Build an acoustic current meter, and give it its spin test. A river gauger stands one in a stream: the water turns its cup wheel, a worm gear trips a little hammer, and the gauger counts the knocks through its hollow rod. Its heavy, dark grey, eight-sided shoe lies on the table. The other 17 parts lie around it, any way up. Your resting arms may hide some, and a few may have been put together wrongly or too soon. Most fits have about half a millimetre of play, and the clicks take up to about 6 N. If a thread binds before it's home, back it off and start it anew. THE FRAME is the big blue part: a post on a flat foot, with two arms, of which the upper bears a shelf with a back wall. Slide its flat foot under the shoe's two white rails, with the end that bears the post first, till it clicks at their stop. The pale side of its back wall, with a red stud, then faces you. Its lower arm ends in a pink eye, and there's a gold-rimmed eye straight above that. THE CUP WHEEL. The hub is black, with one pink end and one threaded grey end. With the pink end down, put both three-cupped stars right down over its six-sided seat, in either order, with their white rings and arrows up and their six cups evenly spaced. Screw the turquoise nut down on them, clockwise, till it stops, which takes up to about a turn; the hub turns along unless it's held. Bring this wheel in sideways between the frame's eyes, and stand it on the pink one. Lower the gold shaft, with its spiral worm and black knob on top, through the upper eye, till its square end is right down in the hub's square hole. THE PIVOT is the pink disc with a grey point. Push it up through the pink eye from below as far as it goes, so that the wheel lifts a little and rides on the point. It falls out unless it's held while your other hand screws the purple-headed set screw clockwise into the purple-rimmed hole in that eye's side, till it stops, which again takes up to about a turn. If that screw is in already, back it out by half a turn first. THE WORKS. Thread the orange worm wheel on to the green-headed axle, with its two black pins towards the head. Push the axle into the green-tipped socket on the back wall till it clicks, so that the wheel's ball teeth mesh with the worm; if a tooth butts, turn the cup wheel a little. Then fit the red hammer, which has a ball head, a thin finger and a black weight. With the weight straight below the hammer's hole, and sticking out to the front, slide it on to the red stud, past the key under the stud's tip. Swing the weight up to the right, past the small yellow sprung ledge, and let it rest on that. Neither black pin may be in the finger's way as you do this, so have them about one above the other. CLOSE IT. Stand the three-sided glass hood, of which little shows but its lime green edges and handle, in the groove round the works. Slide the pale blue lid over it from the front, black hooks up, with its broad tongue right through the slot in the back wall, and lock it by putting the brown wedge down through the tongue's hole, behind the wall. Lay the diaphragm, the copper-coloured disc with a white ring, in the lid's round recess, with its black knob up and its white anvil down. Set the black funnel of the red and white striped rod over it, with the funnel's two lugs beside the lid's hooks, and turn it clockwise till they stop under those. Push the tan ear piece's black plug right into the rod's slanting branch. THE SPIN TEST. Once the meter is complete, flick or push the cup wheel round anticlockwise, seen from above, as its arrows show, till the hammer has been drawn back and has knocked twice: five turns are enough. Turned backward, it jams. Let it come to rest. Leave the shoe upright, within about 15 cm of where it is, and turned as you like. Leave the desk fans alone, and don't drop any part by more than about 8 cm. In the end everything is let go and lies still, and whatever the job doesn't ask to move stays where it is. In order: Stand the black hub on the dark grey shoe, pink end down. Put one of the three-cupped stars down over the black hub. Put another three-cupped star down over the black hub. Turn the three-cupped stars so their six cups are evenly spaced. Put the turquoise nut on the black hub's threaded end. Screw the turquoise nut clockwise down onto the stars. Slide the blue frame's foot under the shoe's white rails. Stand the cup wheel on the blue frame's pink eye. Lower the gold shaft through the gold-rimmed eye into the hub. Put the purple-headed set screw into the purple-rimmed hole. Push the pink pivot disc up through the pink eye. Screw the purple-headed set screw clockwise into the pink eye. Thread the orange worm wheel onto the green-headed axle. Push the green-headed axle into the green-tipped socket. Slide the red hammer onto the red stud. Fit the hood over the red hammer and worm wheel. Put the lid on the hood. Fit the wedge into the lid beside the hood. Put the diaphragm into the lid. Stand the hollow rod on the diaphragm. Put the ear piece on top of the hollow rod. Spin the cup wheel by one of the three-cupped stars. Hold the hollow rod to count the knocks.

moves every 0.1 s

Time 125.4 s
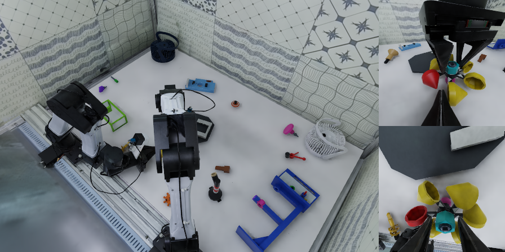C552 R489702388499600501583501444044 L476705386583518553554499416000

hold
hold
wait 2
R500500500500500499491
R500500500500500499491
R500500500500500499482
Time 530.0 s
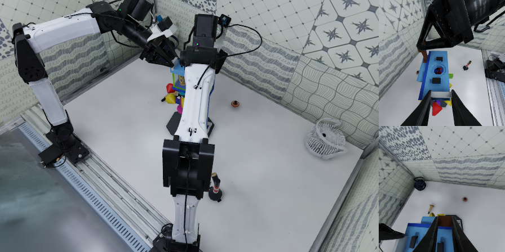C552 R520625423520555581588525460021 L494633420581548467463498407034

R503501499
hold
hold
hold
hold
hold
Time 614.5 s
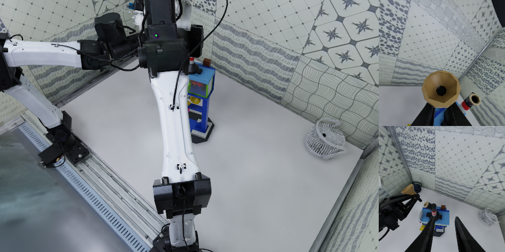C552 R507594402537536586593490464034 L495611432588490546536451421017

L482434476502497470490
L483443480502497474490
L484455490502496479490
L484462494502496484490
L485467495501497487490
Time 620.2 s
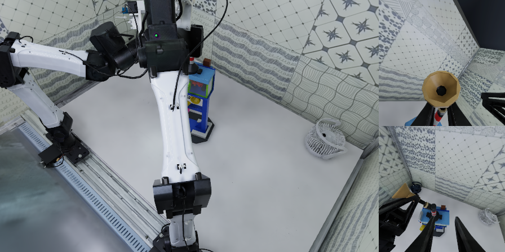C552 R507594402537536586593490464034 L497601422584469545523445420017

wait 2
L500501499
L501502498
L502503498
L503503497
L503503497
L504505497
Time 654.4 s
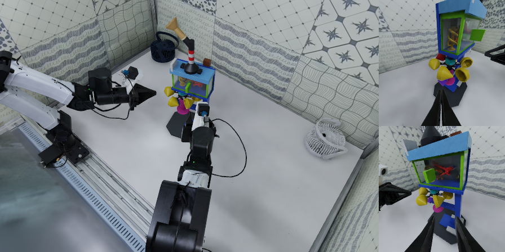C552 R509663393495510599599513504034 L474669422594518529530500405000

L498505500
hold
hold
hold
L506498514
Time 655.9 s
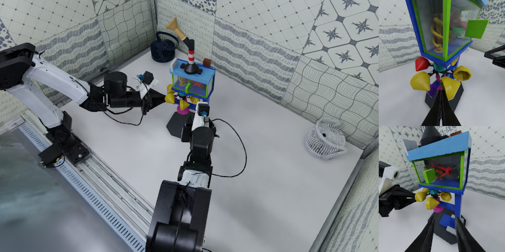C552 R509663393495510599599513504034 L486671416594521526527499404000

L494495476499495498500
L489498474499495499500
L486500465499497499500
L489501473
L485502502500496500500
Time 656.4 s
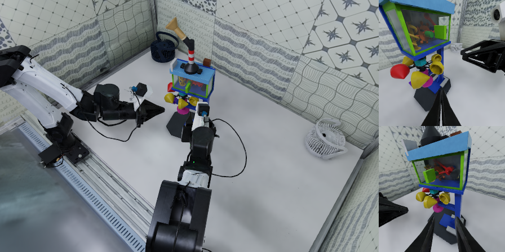C552 R509663393495510599599513504034 L482670402595519524525499403000

L481501527501496501500
L478500535
L482499528501501500500
L491503510501505501500
L497505505500506502500
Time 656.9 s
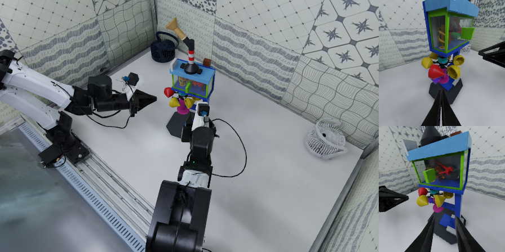C552 R509663393495510599599513504034 L475669415593518531532499405000

L499503506500504502500
L499501509
L500499509
L501497506501502499500
L501496505
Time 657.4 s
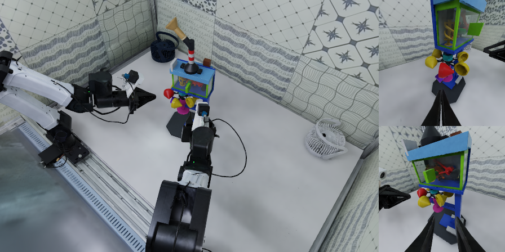C552 R509663393495510599599513504034 L474671420593520530531500405000

L502495506
L501495507500501498500
L502495506
L503495502
L504495500
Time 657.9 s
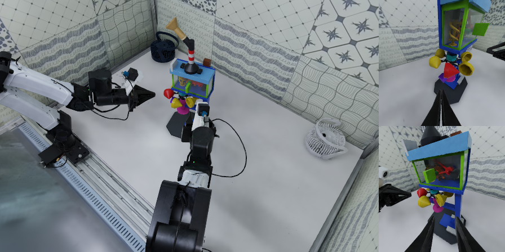C552 R509663393495510599599513504034 L473671422593520530531499405000

L504495500
L504495500
L504495500
L503495501
L503493501
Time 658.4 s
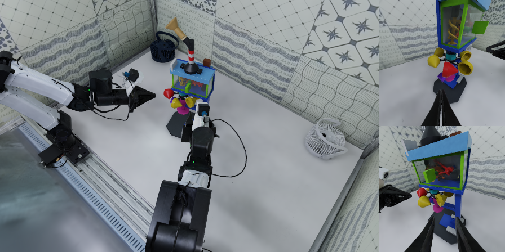C552 R509663393495510599599513504034 L473671422593521529530499405000

L503492501
L502493501
L501496501
hold
hold
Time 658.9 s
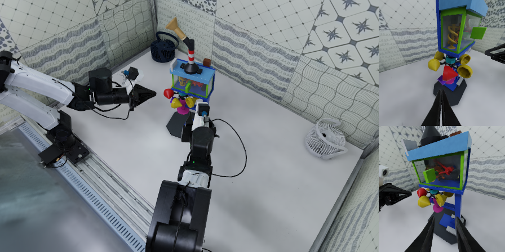C552 R509663393495510599599513504034 L474669422594518529530499405000

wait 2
L504500514501500500500
L508498529
L511495539502500499500
L511492528502502497500
L518493499501503497500
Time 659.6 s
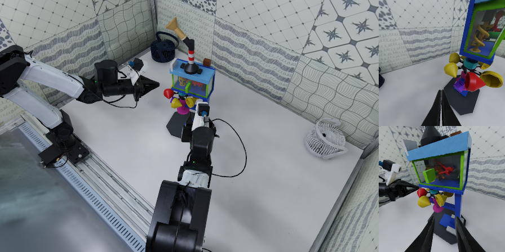C552 R509663393495510599599513504034 L476669435592519533534500406000

L524495476500503498500
L530497464498501498500
L520498477498497498500
L511500480498494499500
L506500476498493499500
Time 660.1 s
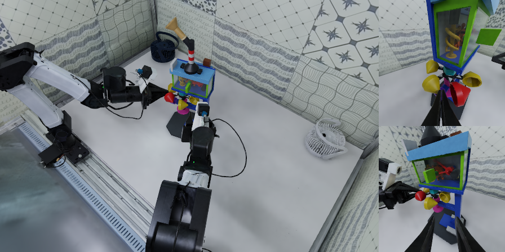C552 R509663393495510599599513504034 L486669422594518528528500404000

L507499464498495499500
L504500473498495500500
L497503477498494501500
L491505475498495502500
L487507465498497503500
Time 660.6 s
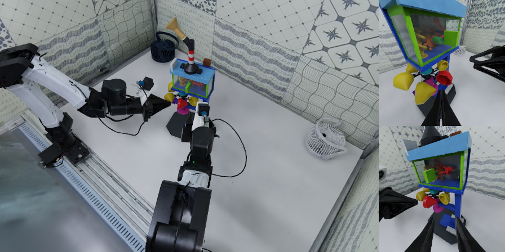C552 R509663393495510599599513504034 L488668407595517526527499404000

L486509472499497503500
L477513500499496504500
L469515525500496505500
L464513534500498505500
L471510525501501504500
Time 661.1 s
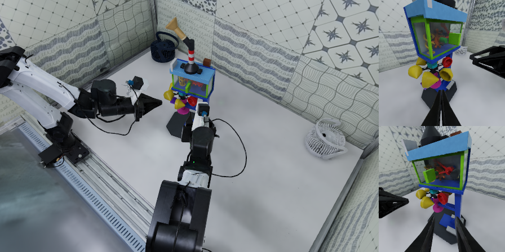C552 R509663393495510599599513504034 L479666411594515531532498405000

L482513516501503505500
L489518512500504507500
L491518511499503506500
L491515510499502505500
L492513506499503504500
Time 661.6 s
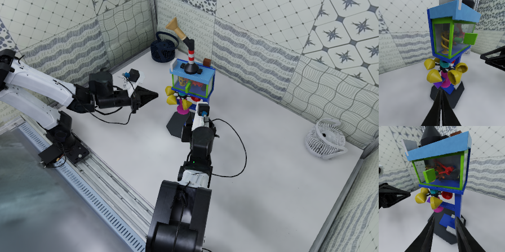C552 R509663393495510599599513504034 L476667418594515531531499405000

L492512504499503504500
L493512503499502504500
L493512502499502504500
L493512503499501504500
L493512505499501504500
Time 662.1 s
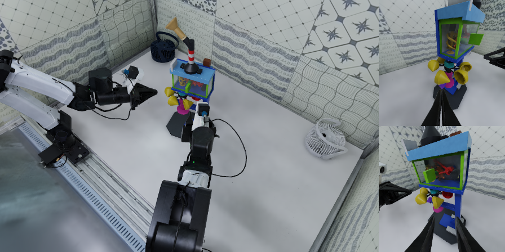C552 R509663393495510599599513504034 L475667422594515531531499405000

L494511502499501504500
L495511498499501504500
L496512496499501504500
L496511496499501504500
L495511497499501503500
L496511496499501503500
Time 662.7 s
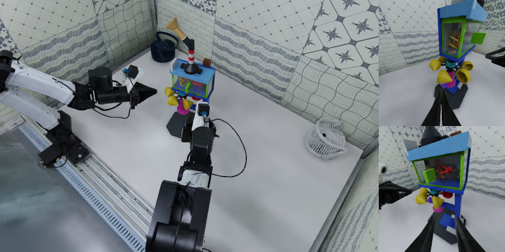C552 R509663393495510599599513504034 L475667423594516530531500405000

L496510497499501503500
L497507498
L498504499
L499502499
hold
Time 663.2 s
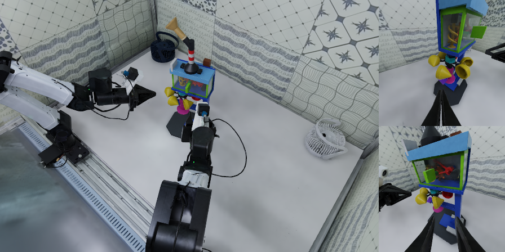C552 R509663393495510599599513504034 L474670422594518529530500405000

hold
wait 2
L505498514
L511496528501500499500
L516494540
L518485531502502495500
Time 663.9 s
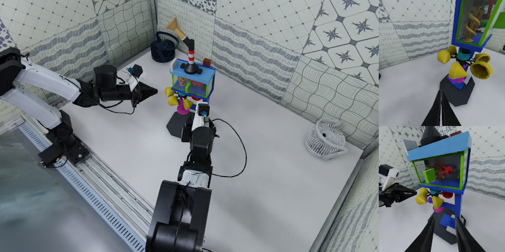C552 R509663393495510599599513504034 L475674431592524532533499406000

L526480506502502493500
L534480484502501493500
L536484478501500494500
L524487476500497495500
L513489471499496495500
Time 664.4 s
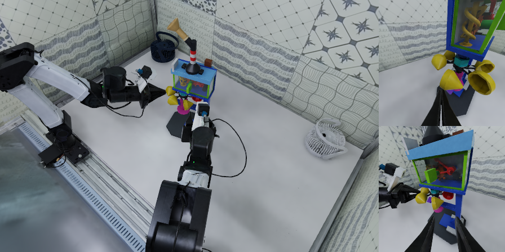C552 R509663393495510599599513504034 L482673428591523534535501406000

L511487456499500495500
L511487454498505494500
L505482456498505493500
L494486470499499494500
L488491468499497496500
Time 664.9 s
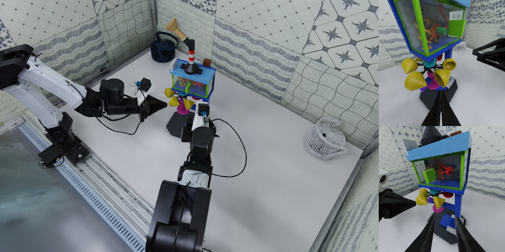C552 R509663393495510599599513504034 L484671408594521526526500403000

L490496473499497498500
L485497503499496499500
L481499528500495500500
L478500537500496500500
L482500529
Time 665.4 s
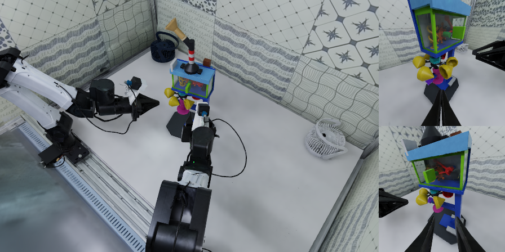C552 R509663393495510599599513504034 L477669412593518531531500405000

L491503512500504501500
L496503508500504501500
L499502508500503501500
L498501511
L499500511
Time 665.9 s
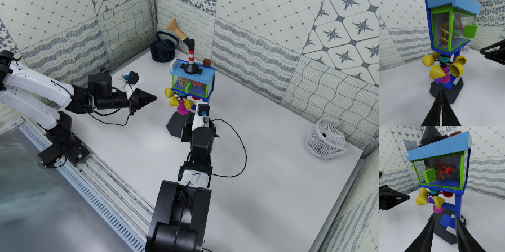C552 R509663393495510599599513504034 L474670418594519529530500405000

L499499509
L500498507500501500500
L500498507
L501497507
L501496508500500499500
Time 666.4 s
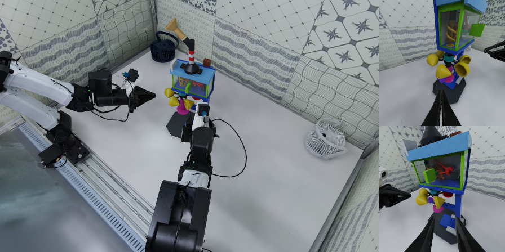C552 R509663393495510599599513504034 L473670421594520529530499405000

L502496505
L503496503
L503496502
L503496502
L503496502
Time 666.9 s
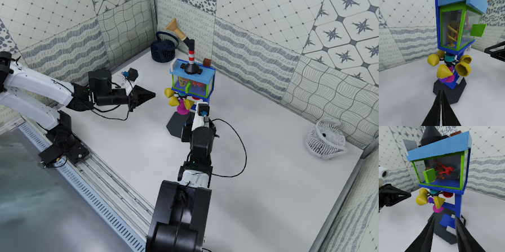C552 R509663393495510599599513504034 L473670421594519529529499404000

L503496502
L503496502
L502495502
L502495502
L501496502
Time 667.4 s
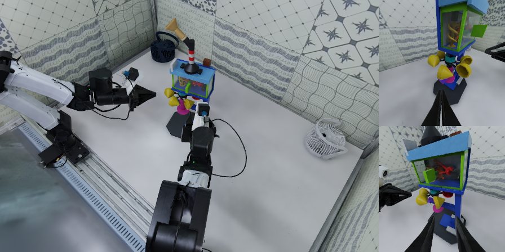C552 R509663393495510599599513504034 L474670422594519529530499405000

L501498501
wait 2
L500498500
L500498500
L504495514502501498500
L508492528502503497500
L508492527502503497500
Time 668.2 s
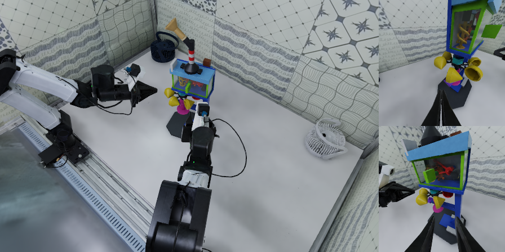C552 R509663393495510599599513504034 L475670429593519531532500405000

L513492524502504497500
L518494521502503498500
L522497529
L516498526501500499500
L513499499500500499500
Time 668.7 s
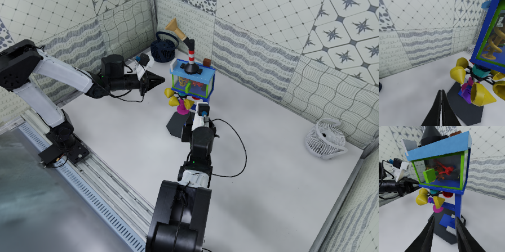C552 R509663393495510599599513504034 L481669441593518531532500405000

L512499473499500499500
L514501458498500499500
L508502466497497499500
L497504471497494500500
L490507470497493501500
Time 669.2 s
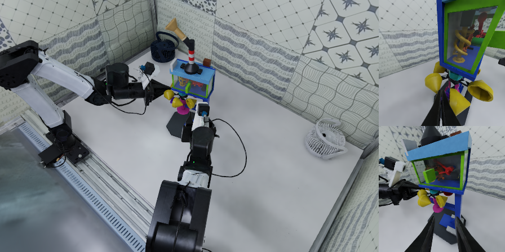C552 R509663393495510599599513504034 L487668426595517527528500404000

L488508463497495502500
L489509472497495503500
L483511475497495504500
L478514474498496505500
L473516466498498505500
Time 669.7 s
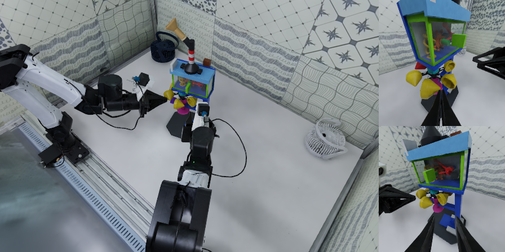C552 R509663393495510599599513504034 L484667410595516526526499403000

L477515474498498505500
L478515501499497505500
L479516524500496505500
L479517531500497505500
L483516523500500505500
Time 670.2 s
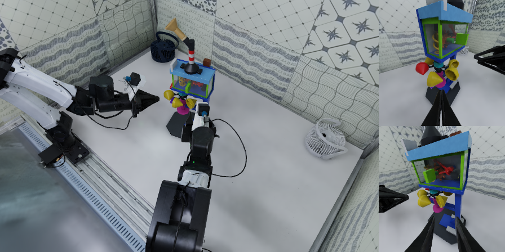C552 R509663393495510599599513504034 L477667414594516530531499405000

L487514512500504505500
L490514506500505505500
L491514504499504505500
L493514502499503505500
L494514502499501504500
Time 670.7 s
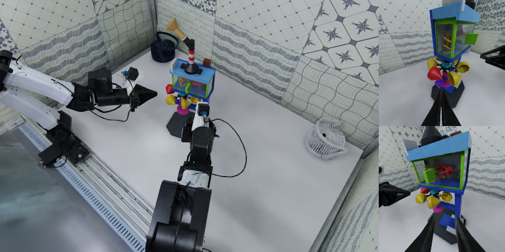C552 R509663393495510599599513504034 L475667419594516529529500404000

L495512503499500504500
L495511505499500503500
L495511506499500503500
L496511504499500503500
L497511500499501503500
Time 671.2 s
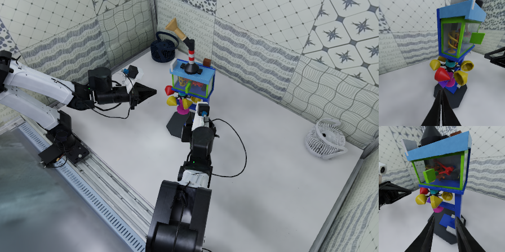C552 R509663393495510599599513504034 L475667422594516530530500405000

L498510498499501503500
L497509498
L497509499
L497509499
L497509499
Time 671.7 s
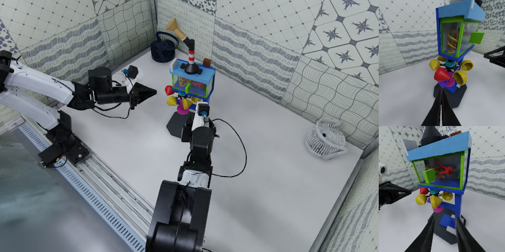C552 R509663393495510599599513504034 L475667422594516529530499405000

L497509499
L498508499
L498506499
L499503500
hold
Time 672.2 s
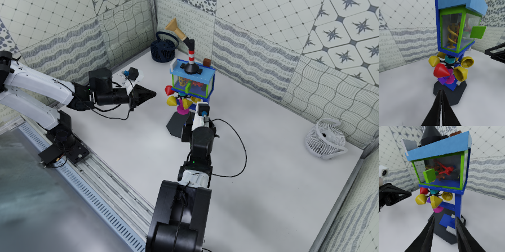C552 R509663393495510599599513504034 L474669422594519529530499404000

hold
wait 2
L504498514501501499500
L508496528
L513493539502503497500
L516482527503505494500
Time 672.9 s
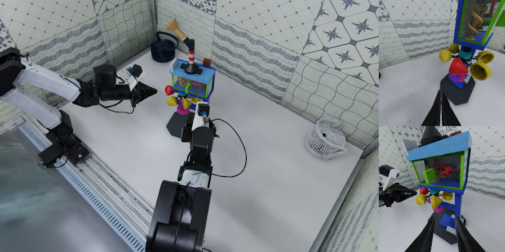C552 R509663393495510599599513504034 L474674432592524531533499405000

L523477523504505492500
L528478523504503493500
L532481531503500494500
L525483528503499495500
L519483502503499495500
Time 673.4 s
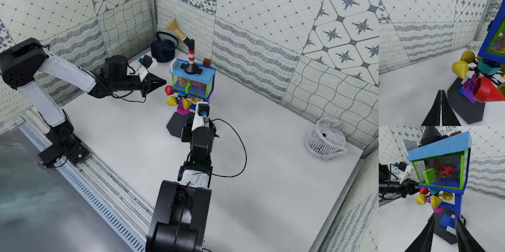C552 R509663393495510599599513504034 L482673442592523531532499405000

L514485477502500495500
L514487462501499495500
L509488468500498495500
L499489472500495496500
L493491473499494497500
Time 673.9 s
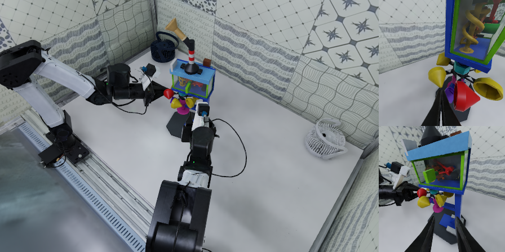C552 R509663393495510599599513504034 L486673428594522527528499404000

L490493465499495498500
L491495473499495499500
L486499476499496500500
L481501476499496500500
L476500469499498500500
